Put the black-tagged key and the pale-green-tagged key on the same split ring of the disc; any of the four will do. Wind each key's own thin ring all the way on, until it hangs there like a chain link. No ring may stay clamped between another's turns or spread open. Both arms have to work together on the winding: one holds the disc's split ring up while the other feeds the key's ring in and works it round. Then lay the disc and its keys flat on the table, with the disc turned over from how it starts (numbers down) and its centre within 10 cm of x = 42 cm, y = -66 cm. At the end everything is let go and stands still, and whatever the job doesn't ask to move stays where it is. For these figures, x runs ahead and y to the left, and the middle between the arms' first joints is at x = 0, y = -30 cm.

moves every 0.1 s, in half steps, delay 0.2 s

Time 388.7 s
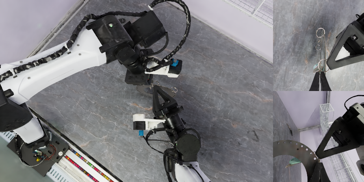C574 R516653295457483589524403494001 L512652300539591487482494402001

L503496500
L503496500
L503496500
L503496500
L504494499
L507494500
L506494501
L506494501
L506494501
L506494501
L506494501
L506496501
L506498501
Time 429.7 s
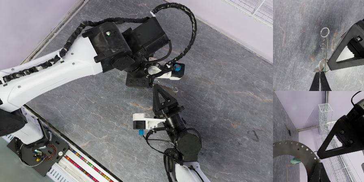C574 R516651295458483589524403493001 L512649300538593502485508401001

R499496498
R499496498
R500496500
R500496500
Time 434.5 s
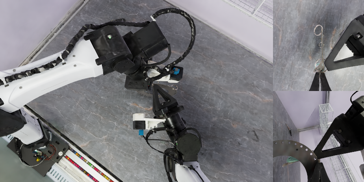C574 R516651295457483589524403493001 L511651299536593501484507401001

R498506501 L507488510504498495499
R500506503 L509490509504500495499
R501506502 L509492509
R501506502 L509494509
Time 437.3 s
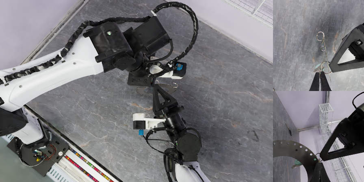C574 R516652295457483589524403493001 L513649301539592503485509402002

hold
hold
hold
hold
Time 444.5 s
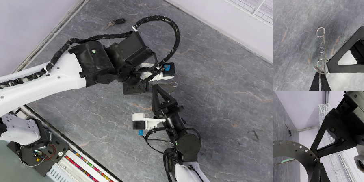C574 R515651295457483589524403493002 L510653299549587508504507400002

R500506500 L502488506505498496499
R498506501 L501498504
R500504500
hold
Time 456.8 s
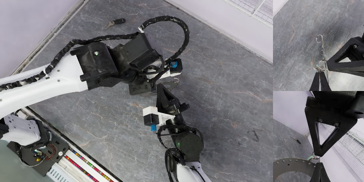C574 R519651296462484591567428515001 L514648299550585517513512402001

R479504495500490500499 L520468493505490476499
R479504495500490500499 L521466495507488475499
R479504495500490500499 L524464495506488474499
R479504495500490500499 L524462495507488472499
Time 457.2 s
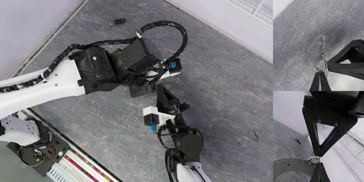C574 R519651296462483591567428515001 L514648299551583521519513403001

R479506495500490500499 L524462495506492474499
R479506495500490500499 L522462496505496476499
R476506495497490500499 L522462496506500478499
R476508495497490500499 L520464497505502479499
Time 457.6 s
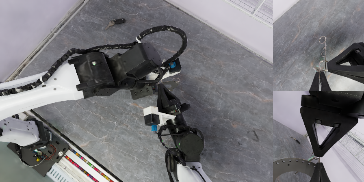C574 R519651296462483591567428514001 L515647299552582525526513404001

R476508495497490500499 L520464497505502479499
R476508495497490500499 L519464496505502479499
R476508495497490500499 L519464496505502479499
R476508495497490500499 L519464496506502481499
R476508495497490500499 L519464496506502481499
R475508496497490500499 L519464496506502481499
R475508496497490500499 L520464497506502481499
R476508495497490500499 L520464497506502481499
R476508495497490500499 L519464496506502481499
R475508496497490500499 L524450495505502479499
R475508496497490500499 L526436496506502481499
R475508496497490500499 L534424495506502481499
R475510496497490500499 L542416496506502481499
R473522497492488499499 L548420497506502481499
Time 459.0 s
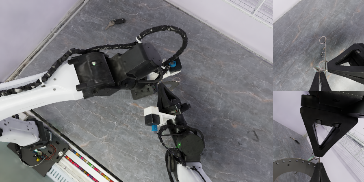C574 R519649296463481591568428513001 L515646299553581525526513404001

R470538497486486498499 L552426499506502481499
R465548496483484497499 L546436499505502479499
R462552496482482496499 L542442499505502476499
R458558496480482497499 L539446499507502475499
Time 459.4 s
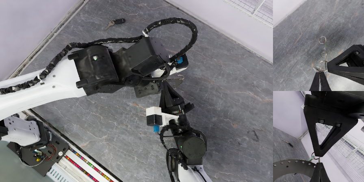C574 R521644296466475591569428506001 L517640299551582526526514404001

R458558496479482495499 L539448499507502475499
R458558496479482495499 L539448499507502475499
R458560496479482495499 L537448500507502475499
R458560496479482495499 L537448500507504475499
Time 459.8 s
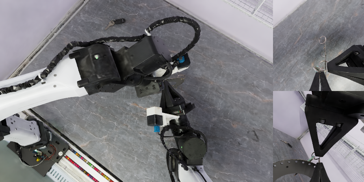C574 R522643296466474591569428505001 L518640299551582526526513404001

R458560496479482495499 L537448500507504475499
R459560498479482495499 L539448499507504475499
R459560498479482495499 L539448499507504475499
R458560496479482495499 L537448500507504475499
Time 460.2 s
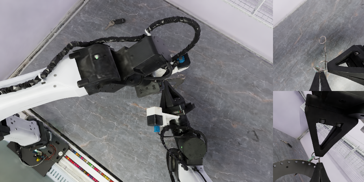C574 R522643296466474591569428505001 L518640299551582526526513404001

R458558496479482495499 L539448499507504475499
R458560496479482495499 L539448499507504475499
R459560498479482495499 L500500500500500500499
R458560496479482495499
R458558496479482495499
R462556498480482497499 L504496499
R463554497482484496499 L507494500
R466554498482484496499 L510492500
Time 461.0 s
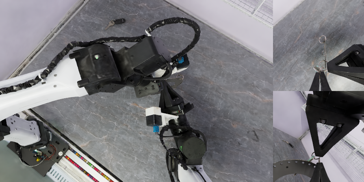C574 R521644296465475590569428507001 L517640299549583526526514405001

R466552498483484497499 L510492500
R466552498483484497499 L510492500501502494499
R466552498483486497499 L510492500501500494499
R466552498483486497499 L510492500501500494499
R466552498483486497499 L510490500501500494499
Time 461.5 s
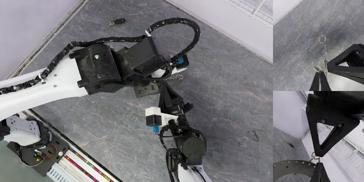C574 R520644296465476590569428507001 L516641299549584526526514405001

R466552498483486497499 L510492500501502494499
R466552498483486497499 L510490500501502494499
R469552498483486497499 L513490501501502494499
R469552498483486497499 L513490501500500493499
R468552496483486497499 L536464501503502483499
R468550496483486497499 L560438501506504474499
R468550496483486497499 L571426505508504467499
R465552496483484497499 L579416507510506460499
R458556496482480496499 L571420505509504461499
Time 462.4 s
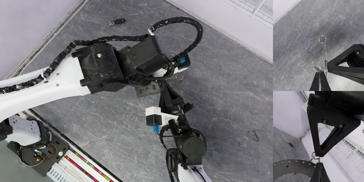C574 R521644296466475591569428506001 L517640299547584525526514404001

R452558495479478495499 L565424504509504461499
R446562495479476495499 L560428503508504464499
R444566494478476494499 L554432503508504464499
R444566494478476494499 L556432501508504464499
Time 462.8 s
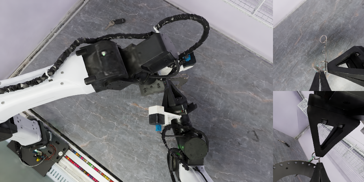C574 R523643296469473591570428502001 L520639299549584525526514404001

R444566494478474494499 L554432503508504464499
R444566494478474494499 L554432503508504464499
R444566494476476495499 L554432503508504464499
R442566493476474495499 L554432503508504464499
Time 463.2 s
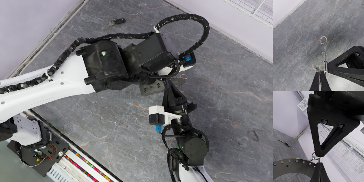C574 R524642296469473591570428502001 L520639299549584525526514404001

R444566494476474495499 L554432503508504464499
R444566494476476495499 L554432503508504464499
R444566494478476494499 L554432503508504464499
R444566494478474494499 L554432503508504464499
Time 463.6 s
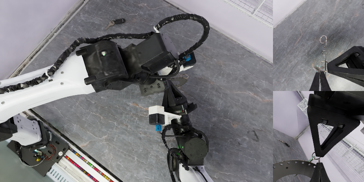C574 R524642296469473591570428502001 L520639299549584525526514404001

R444566494478474494499 L500500500500500500499
R442566493476474495499
R444566494476476495499
R448562493479478495499 L507494500
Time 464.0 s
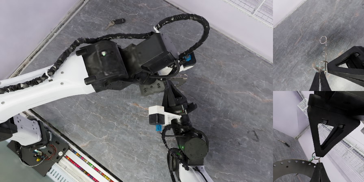C574 R523643296468473591569428503001 L520639299548584525526514404001

R454560494479480495499 L511492502501502494499
R454558494481480494499 L513490501500502493499
R455558493481480494499 L514490499500502493499
R455558493482480496499 L514488499501502492499
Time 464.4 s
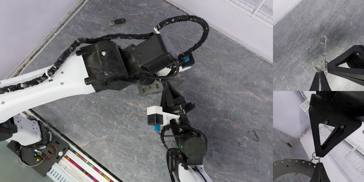C574 R522643296467475591569428505001 L518640299546585526526515405001

R456556495482480496499 L514488499501502492499
R455556493482480496499 L514488499501502492499
R455556493482480496499 L514488499501502492499
R456556495482480496499 L514488499501502492499
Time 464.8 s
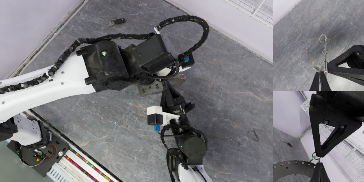C574 R522644296467475591569428505001 L518640299546585526526515405001

R456556495482480496499 L514488499501502492499
R455556493482480496499 L516488501501502492499
R456556495482480496499 L516488501501502492499
R456556495482480496499 L516488501501502492499
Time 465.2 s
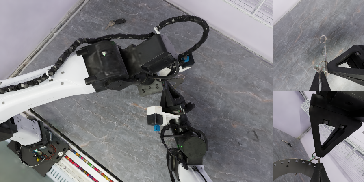C574 R522644296467475591569428506001 L518640299546585526526515405001

R456556495482480496499 L516488501500502490499
R456556495482480496499 L516488501501502492499
R456556495482480496499 L516488501501502492499
R456556495482480496499 L516488501500502490499
R456556495482482496499 L516488501500502490499
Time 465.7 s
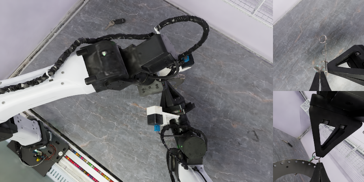C574 R522644296467475591569428506001 L518640299546585526526515405001

R456556495482480496499 L516488501500502490499
R456556495482480496499 L516488501500502490499
R458556494482482496499 L516488501500502490499
R456556495482480496499 L516488501500502490499
R456556495482480496499 L545450504511504485499
R456556495482482496499 L575414507522506476499
R456556495482482496499 L586398509529508472499
R451560494481478494499 L590388511534510462499
R438570493475472493499 L575398512530508460499
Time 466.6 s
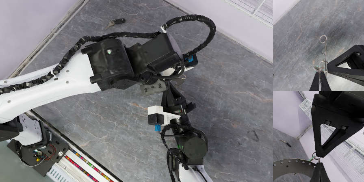C574 R523643297469473591570428503001 L520639299543586527525517405001

R432578492472470493499 L568408512525508459499
R430586492470468492499 L565416512520506460499
R428588493470468492499 L565418512518506460499
R428588493470468492499 L565418512518504460499
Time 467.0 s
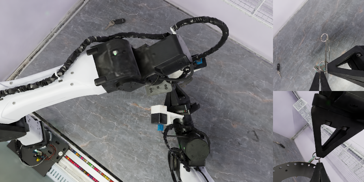C574 R526640297472469591570429497001 L522636299543585531522523405001

R428588493470468492499 L564418513516504458499
R427588492470468492499 L563418511516504458499
R428588493470468492499 L563418511516504458499
R428588493470468492499 L564420513516504458499
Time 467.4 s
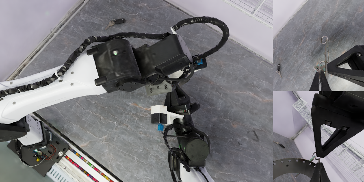C574 R526640297472469591570429497001 L522636299543585531521524405001

R427588492469468491499 L563418511516504458499
R428588493469468491499 L563418511516504458499
R427588492470468492499 L564418513516504458499
R427588492470468492499 L564418513516504458499
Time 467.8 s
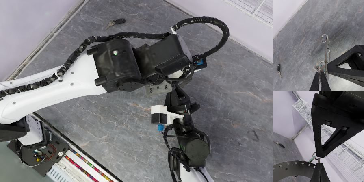C574 R526640297472469591570429497001 L523636299543585531521524405001

R428588493469468491499 L500500500500500500499
R428588493469468491499
R428588493470468492499
R435584493471472491499 L510492500501502494499
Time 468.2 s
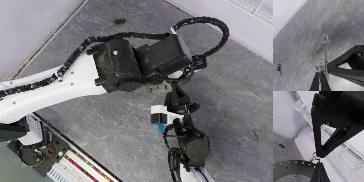C574 R525640297472470591570429498001 L522636299542586531521524405001

R442580493472474493499 L517488500501502492499
R444580494472474493499 L518488501502502489499
R445578493472476493499 L521486502502502489499
R445578493474476494499 L521486502502502489499
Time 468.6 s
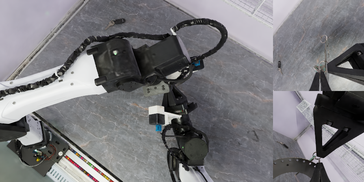C574 R523641296469471591570428501001 L520637299539587531520524405001

R445578493474476494499 L521486502502502489499
R445578493474476494499 L521486502502502489499
R445578493474476494499 L521486502502502489499
R445578493474476494499 L521486502502502489499
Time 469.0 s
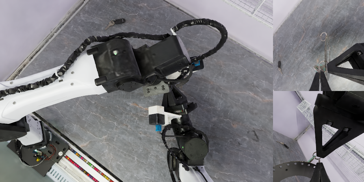C574 R523641296469471591570428501001 L520637299539587531520524405001

R445578493474476494499 L521486502502502489499
R445578493474476494499 L521486502502502489499
R445578493474476494499 L521486502502502489499
R445578493474476494499 L521486502502502489499
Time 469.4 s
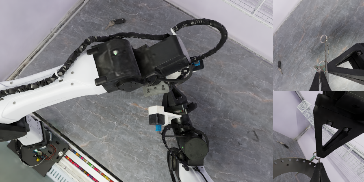C574 R523641296469471591570428502001 L520637299539587531520524405001

R446578495474476494499 L521486502502502489499
R446578495474476494499 L521486502502502489499
R446578495474476494499 L521486502502502489499
R445578493474476494499 L521486502502502489499
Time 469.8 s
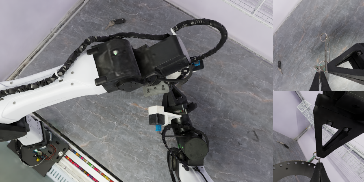C574 R523641296469471591570428502001 L520637299538587531520524405001

R445578493474476494499 L523486501502502489499
R446578495474476494499 L523486501502502489499
R448578493474476494499 L523486501502502489499
R448576493475476493499 L523486501502502489499
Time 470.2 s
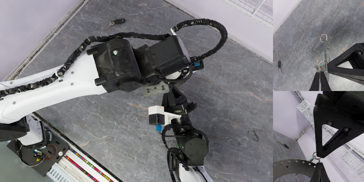C574 R523641296468471591570428502001 L520637299538587531520524405001

R448576493475476493499 L523484501502502489499
R448576493475478493499 L523484501501502487499
R448576493475478493499 L523484501501502487499
R448576493475478493499 L523484501502502486499
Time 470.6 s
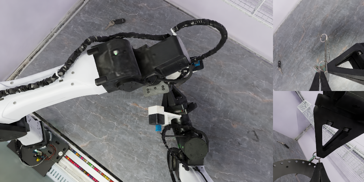C574 R523641296468472591570428502001 L520637299538587531520524405001

R448576493475478493499 L523484501502502486499
R448576493475478493499 L523484501502502486499
R448576493475478493499 L523484501501502487499
R448576493475478493499 L523484501501502487499
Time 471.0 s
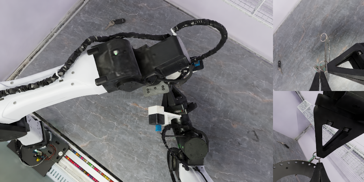C574 R523641296468472591570428502001 L520637299538587530520524405001

R448576493475478493499 L523484501502502486499
R448576493475478493499 L523484501502502486499
R448576493475478493499 L523484501502502486499
R448576493475478493499 L523484501501502487499
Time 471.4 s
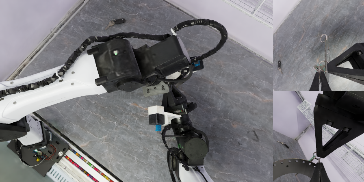C574 R523641296468472591570428502001 L520637299538587530520524405001

R448576493475478493499 L523484501502502486499
R448576493475478493499 L523484501502502486499
R448576493475478493499 L523484501502502486499
R448576493475478493499 L523484501501502487499
R448576493475478493499 L523484501501502487499
R448576493475478493499 L523484501502502486499
R448576493475478493499 L523484501502502486499
R448576493475478493499 L523484501502502486499
R448576493475478493499 L523484501501502487499
R448576493475478493499 L523484501502502486499
R448576493475478493499 L523484501502502486499
R448576493475478493499 L523484501502502486499
R448576493475478493499 L523484501502502486499
R448576493475478493499 L517494500499500486499
R448576493475478493499 L513502498495496484499
R448576493475478493499 L513502498495498484499
R449568491478478494499 L511500495494496482499
R450558489484478495499 L509494491493496480499
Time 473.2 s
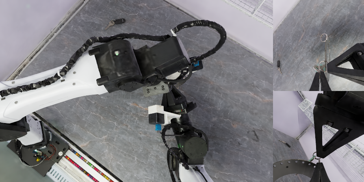C574 R523643297468475591570428505001 L520639300537588530521524405001

R450554489484478495499 L507494490492496479499
R453550490486480495499 L507494490490498480499
R456546490488482497499 L507496490489498481499
R457544489489482495499 L506498488489498481499
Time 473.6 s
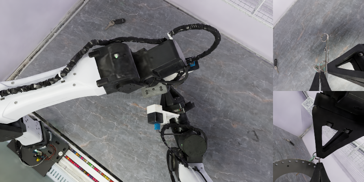C574 R522646297466478592569428509001 L518642300537588531525522406001

R459540488490482497499 L506498488489498481499
R460538490492482496499 L508494487490500483499
R462534488492484496499 L511492487491502484499
R462534488493484498499 L511490487492504486499
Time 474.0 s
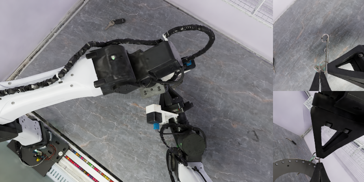C574 R521647297465480592569428511001 L518643300539587530528520406001

R462534488493484498499 L511490487493504488499
R463532487495484496499 L511488487493504488499
R463532487495484496499 L511488487493504488499
R462532488495484496499 L511488487493504488499
R462532488495484496499 L511488487493504488499
R463532487495484496499 L511488487493504488499
R463532487495484496499 L511488487493504488499
R462532488495484496499 L511488487493504488499
R463532487495484496499 L511488487493504488499
R463532487495484496499 L511488487493504488499
R463532487495484496499 L506488488493504488499
R462532488495484496499 L499486488493504488499
R462532488495484496499 L495486489493504488499
R465532489495484496499 L490484490493504488499
R467532489495486496499 L489484491493504488499
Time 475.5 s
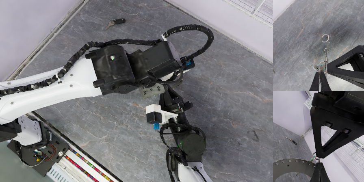C574 R521647297465481592569428511001 L517644300539587530529519406001

R470532490493486498499 L487484492493504488499
R471534491493488498499 L490484493495504489499
R474534492493490498499 L492486493497504490499
R478536494492490496499 L496486495497504490499
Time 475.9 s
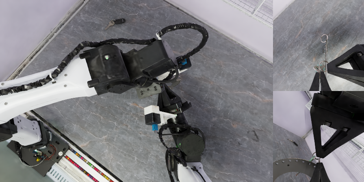C574 R519647297463480591568428512001 L516643299540587528529517406001

R478536494490490497499 L496486495499504491499
R478536494490490497499 L498486494499504491499
R478536494490490497499 L499486496499504491499
R478536494490492497499 L499486496499504491499
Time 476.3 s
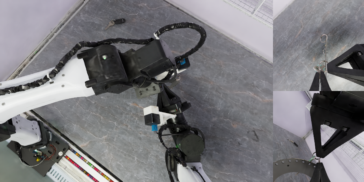C574 R519647296462480590568428513001 L515643299541587528529517406001

R478536494490490497499 L499486496499504491499
R480536493490490497499 L499486496499504491499
R478536494490490497499 L499486496499504491499
R478536494490490497499 L499486496499504491499
R478536494490490497499 L499486496499504491499
R478536494490490497499 L499486496499504491499
R480536493490492497499 L493486498499504491499
R481536494490492497499 L486484501499504491499
R478536494490490497499 L481484501499504491499
R481536494490492497499 L476482505499504491499
R484536495490492497499 L476482508500502493499
R488536497492494499499 L474480512501502492499
R490536497492496499499 L477480512502500493499
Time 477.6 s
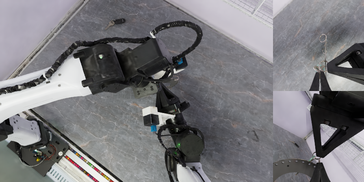C574 R517647296460480590568428514001 L514643299542587526528515405001

R493536498492496499499 L473480514502500493499
R497532500492498499499 L471478518505500494499
R497530500492498499499 L471478518505498494499
R500526500492500499499 L474474519507498492499
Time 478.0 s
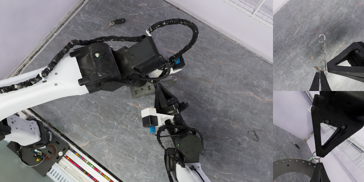C574 R516647296459479589567427514001 L512643298542588523527512405001

R503524500492502499499 L480474520508496494499
R504524502492502499499 L480472520510496493499
R504522502492502499499 L481472521510496493499
R504522502492502499499 L481472521510496493499
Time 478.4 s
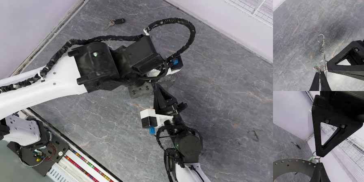C574 R516648295457479588567427515001 L512644298542588522526511404001

R507524502490504500499 L484472522510494493499
R511526505490504500499 L489476523510494493499
R512530506487504499499 L492480523509492496499
R513532508486506501499 L496484525509492496499
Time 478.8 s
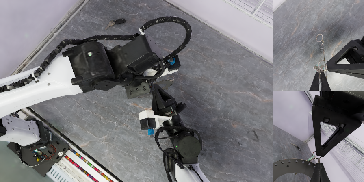C574 R514646294456477587566427514001 L510643297544587521525510404001

R515520507490506500499 L495496524508492501499
R517442503521506502499 L483538517501492519499
R517442503520506503499 L479566513496492528499
R512442503520506503499 L477564509494494526499
